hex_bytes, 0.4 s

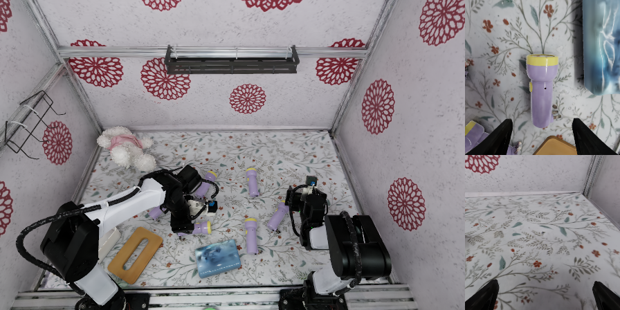R 278 812 507, 11 34 93, 99 -1 -12, 94. L -143 801 371, 16 99 0, 11 -1 -99, 69. Camera 887, 1 77 64, 100 -1 0

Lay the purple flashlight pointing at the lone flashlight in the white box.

8008008008008008000007F87EC8A17FE7FE7FF467
